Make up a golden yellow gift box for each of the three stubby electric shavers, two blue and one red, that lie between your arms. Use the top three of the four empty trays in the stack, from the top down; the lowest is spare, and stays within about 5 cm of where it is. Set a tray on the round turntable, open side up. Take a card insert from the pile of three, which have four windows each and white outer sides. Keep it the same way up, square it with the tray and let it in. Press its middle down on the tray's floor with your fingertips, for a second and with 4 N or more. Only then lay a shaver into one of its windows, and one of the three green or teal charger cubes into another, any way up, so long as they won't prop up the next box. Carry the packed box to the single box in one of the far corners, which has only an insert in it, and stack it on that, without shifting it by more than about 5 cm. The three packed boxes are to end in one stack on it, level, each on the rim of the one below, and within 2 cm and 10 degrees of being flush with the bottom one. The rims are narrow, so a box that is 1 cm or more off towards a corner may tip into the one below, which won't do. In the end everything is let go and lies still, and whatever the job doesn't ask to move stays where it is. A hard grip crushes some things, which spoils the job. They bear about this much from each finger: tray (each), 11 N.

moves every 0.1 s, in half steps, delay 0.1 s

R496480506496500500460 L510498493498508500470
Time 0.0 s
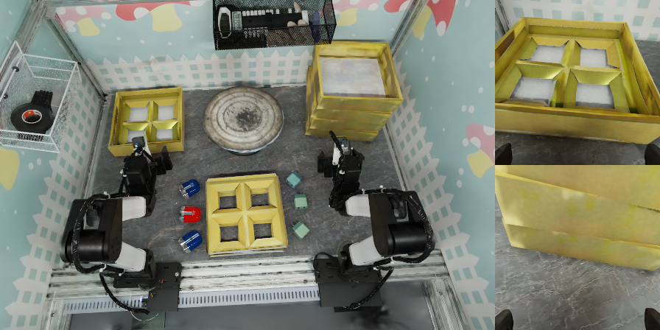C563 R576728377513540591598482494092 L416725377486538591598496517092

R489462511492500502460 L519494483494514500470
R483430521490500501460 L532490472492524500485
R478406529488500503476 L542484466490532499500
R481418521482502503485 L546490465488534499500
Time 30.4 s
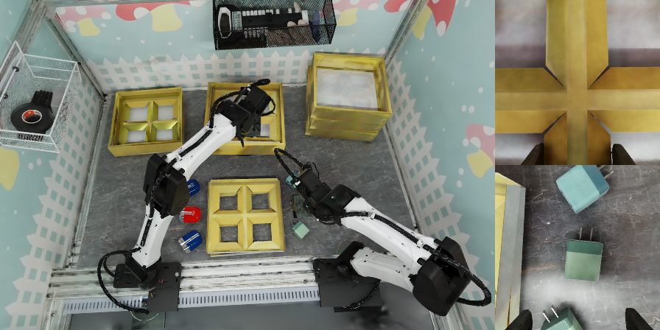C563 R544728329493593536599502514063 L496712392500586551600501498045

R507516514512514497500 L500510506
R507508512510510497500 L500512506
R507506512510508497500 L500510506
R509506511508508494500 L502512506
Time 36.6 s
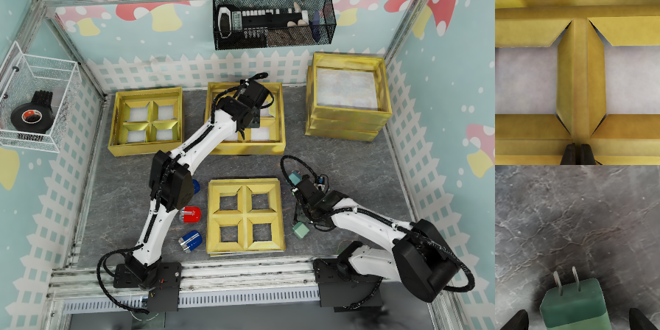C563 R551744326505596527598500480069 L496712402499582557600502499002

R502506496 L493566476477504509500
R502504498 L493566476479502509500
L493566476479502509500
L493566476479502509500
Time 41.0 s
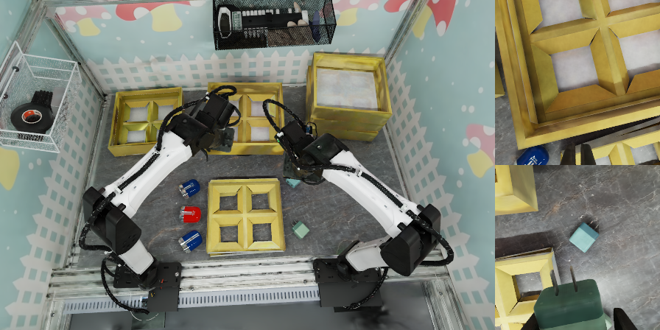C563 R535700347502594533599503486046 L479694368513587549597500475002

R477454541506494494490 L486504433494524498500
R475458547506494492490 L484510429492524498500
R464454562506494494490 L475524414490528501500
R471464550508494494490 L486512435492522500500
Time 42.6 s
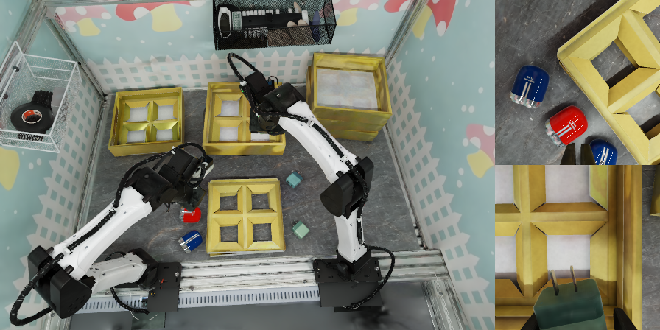C563 R512694381499592540600502496046 L461711330519594528581501441002

R480526539506496498490 L482528429490524503500
R489528523506498498490 L481532425488526505500
R491534521506498498490 L473542412486528507500
R493528518506498500490 L478532427488522505500
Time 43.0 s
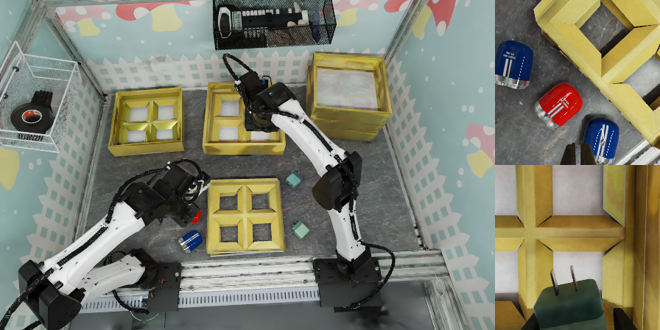C563 R509700385500592539600501497045 L457716320519595523574502433002

R493520518508498500490 L480532433488522505500
R493514518510500503490 L482534437488520505500
R493508518510500503490 L480536437488520507500
R493502516510500503490 L484532441490518505500
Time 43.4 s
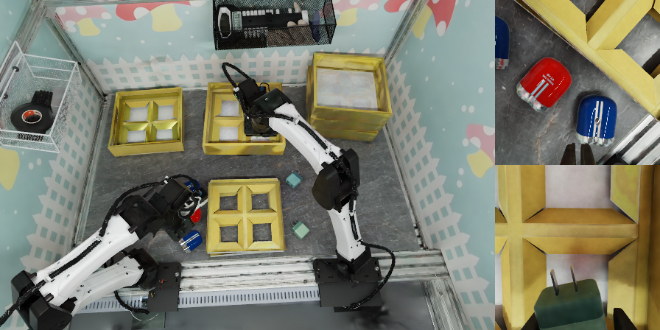C563 R509708386502593537600499498045 L453721311517597519567502426002

R493494516510500505490 L487524451490514503500
R495490514510500503490 L490518463492510504500
R495492512510500503490 L492518471492508504500
R495494512508500502490 L496520474492508502500
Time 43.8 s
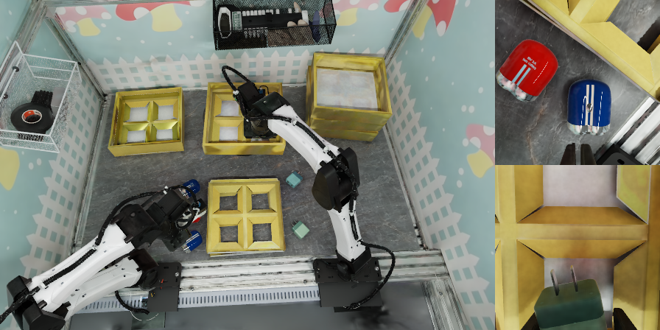C563 R509710386502593538600499498045 L451724306517597516563502422002

R497496512508500502490 L495522476494506502500
R497494512508500502490 L499520480494506500500
R497498512508500502490 L501518482496506500500
R497498510508500502490 L503518484496504500500
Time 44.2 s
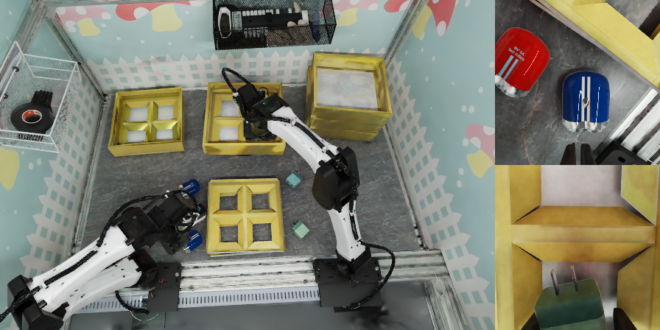C563 R509713386502593537600499498045 L450727304515598514561502421002

R497492510508500502490 L505514486
R495486510508500502490 L505506490
R497486510508500502490 L504502494
R498486508508500502490 L504500494
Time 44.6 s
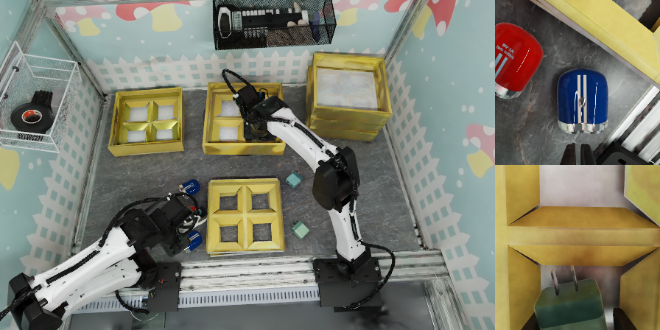C563 R509714387502593538600499498045 L450729303515598513560502420002

R498486508506500502490 L502500492
R500486506506500500490 L502502492
R500488506 L502502492
R500488506 L500502494
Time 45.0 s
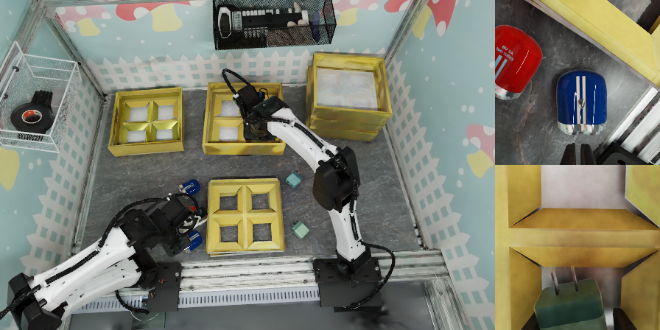C563 R509714387501592538600499498045 L450729303515598513559502420002

R500488506 L500500496
R500488504
R500490502
R500490502
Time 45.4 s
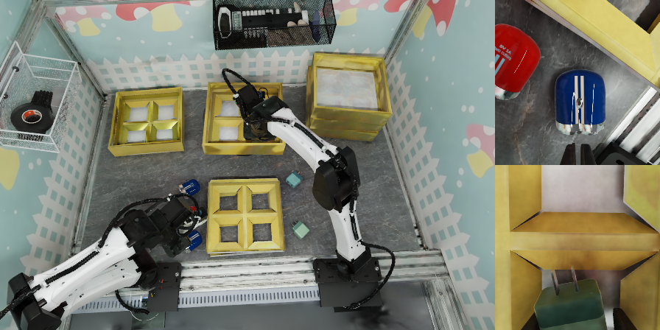C563 R509714387502592539600499498045 L451729302516598513560501420002

R498490500
R498492500
R498494500
hold
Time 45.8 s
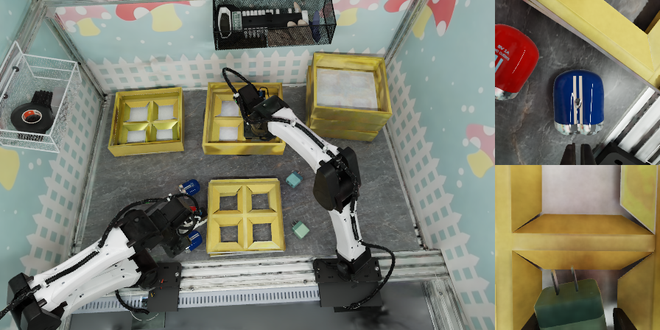C563 R509713388502592540600499498045 L451729302516598513560500420002

hold
hold
L500500500500502500540
L500500500500502500540
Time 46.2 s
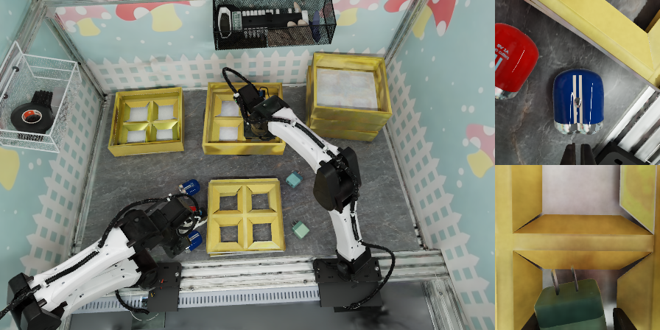C563 R509712388502591540600499498045 L451729302516598512560500420011

L500500500500502500540
L500500500500502500538
L500500500500502500528
L500500500500502500510
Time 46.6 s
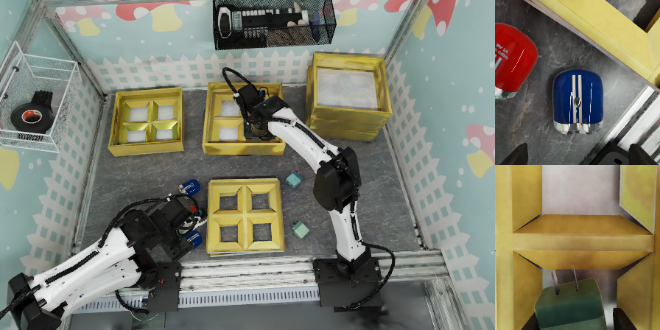C563 R509712388502591540600499498045 L451729302516598512560500420078

hold
hold
hold
hold
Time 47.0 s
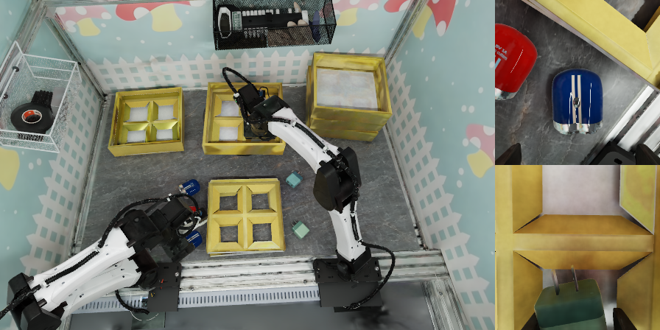C563 R509712388501591540600499498045 L451729302516598512559500419079

hold
L502520500500498500500
L502542500500496500500
L506554504
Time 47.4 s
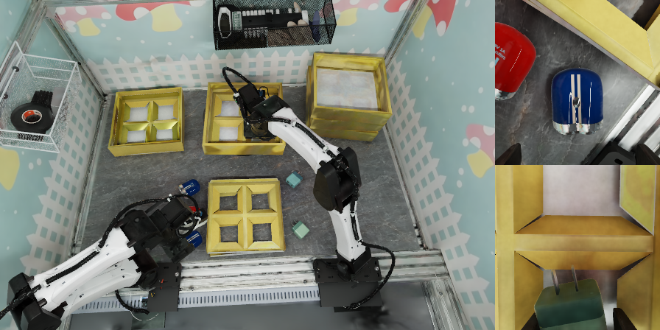C563 R509712388501591541600499498045 L450732301515598511559500419079

L513548511504496496500
L521536517506496494500
L523528519506496494500
L519522519506494494500
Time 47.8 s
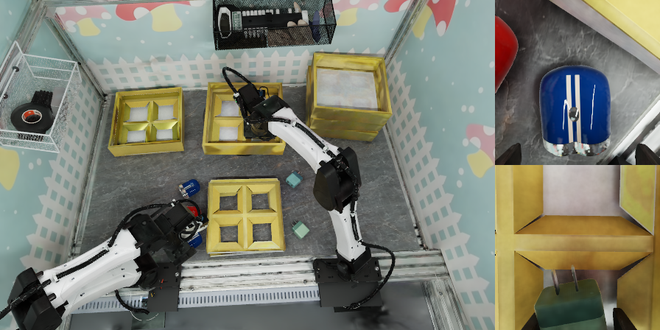C563 R509712388501591541600499498045 L450740301514599510559500419079

L517518517506496494500
L515516515506496494500
L515516513504496496500
L513518511504496496500
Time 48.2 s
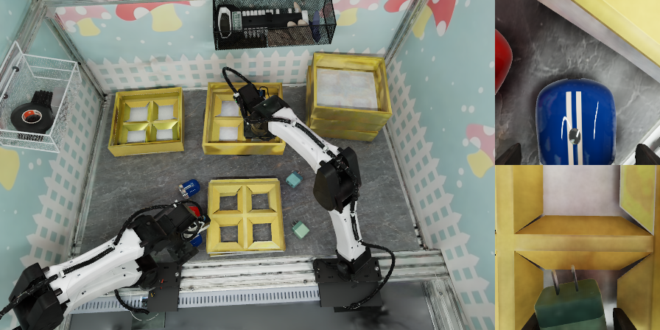C563 R509712388501591541600499498045 L451743302515598511559500419079

L511518511504496496500
L511510511504496496500
L511504511504496496500
L509500509
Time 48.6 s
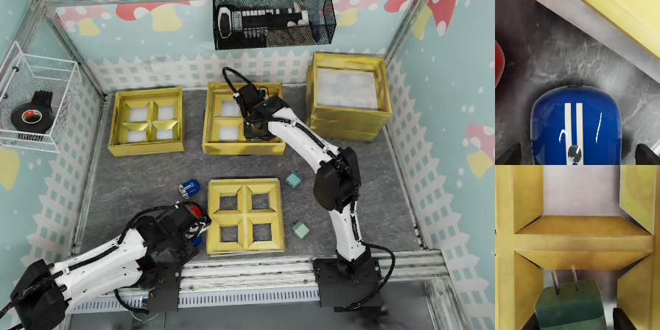C563 R509712388501591541600499498045 L451745302515598511559500419079

L507500508
L508500506
L508500506
L506500504
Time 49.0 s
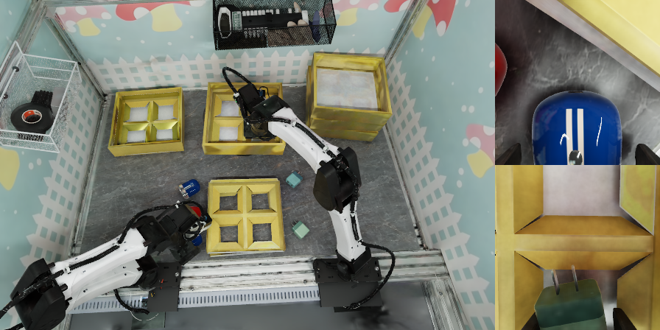C563 R509712388501591541600499498045 L452745303516598512560500420079

hold
hold
hold
hold
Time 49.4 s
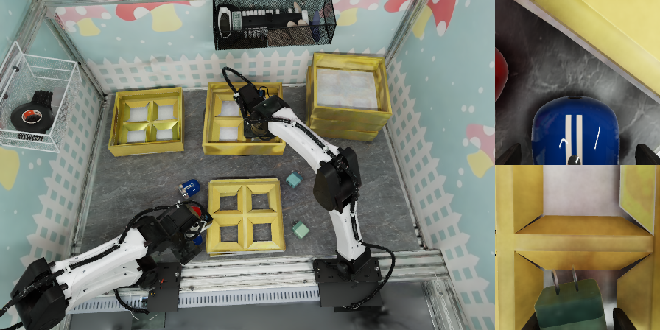C563 R509712388501591541600499498045 L453745303517598512561499421079

hold
R500502500500500500514 L498500500500500502466
R500502500500500500512 L498500500500500502466
R500502500500500500509 L498500500500500502482
